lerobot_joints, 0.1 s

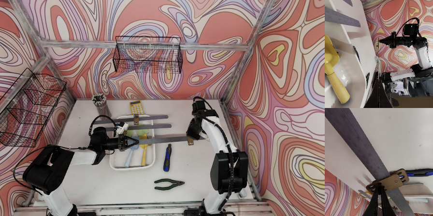R joints 3 101 86 -62 -6 117, 375 -264 148, 22 12 -97, -90 40 -15, 8. L joints -19 106 41 52 63 -65, 327 29 155, 13 -99 -10, -21 -12 97, 1. Camera -77 -74 910, 64 -4 -76, -3 -100 3
{"right_j1.pos": 3.4, "right_j2.pos": 100.8, "right_j3.pos": 86.0, "right_j4.pos": -62.0, "right_j5.pos": -6.0, "right_j6.pos": 116.9, "right_grip.pos": 9, "left_j1.pos": -19.2, "left_j2.pos": 106.1, "left_j3.pos": 41.3, "left_j4.pos": 51.9, "left_j5.pos": 62.5, "left_j6.pos": -65.3, "left_grip.pos": 2}

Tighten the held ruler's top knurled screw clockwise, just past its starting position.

{"right_j1.pos": 3.4, "right_j2.pos": 100.9, "right_j3.pos": 86.0, "right_j4.pos": -62.4, "right_j5.pos": -6.0, "right_j6.pos": 117.4, "right_grip.pos": 0, "left_j1.pos": -19.2, "left_j2.pos": 106.1, "left_j3.pos": 41.3, "left_j4.pos": 51.9, "left_j5.pos": 62.5, "left_j6.pos": -65.3, "left_grip.pos": 0}
